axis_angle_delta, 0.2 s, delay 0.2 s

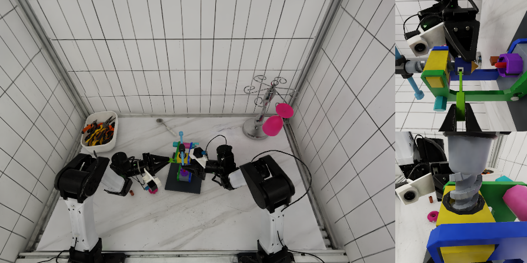R 350 -10 119, 21 97 -16, 98 -21 3, 28. L 362 73 129, 28 -96 1, 1 -1 -100, 9. Camera -126 -65 893, 65 0 -76, 0 -100 -1

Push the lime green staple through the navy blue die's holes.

right position: -0.1 0.0 -0.3; rotation: -0.69 0.73 -0.03 0.8; gripper: 0.0
left position: -0.5 -1.1 -0.1; rotation: 0.01 -0.46 0.89 3.0; gripper: 0.0
